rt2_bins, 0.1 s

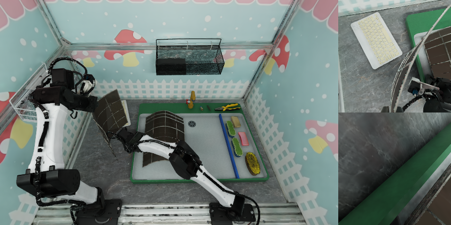R 365 165 27, 65 2 -76, 70 -42 58, 0. L 353 326 343, 60 -14 -79, -21 -98 1, 5. Camera -126 -7 878, 64 0 -77, 2 -100 2

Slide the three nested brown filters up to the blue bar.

0 128 128 128 128 128 128 255 128 128 128 128 128 128 255
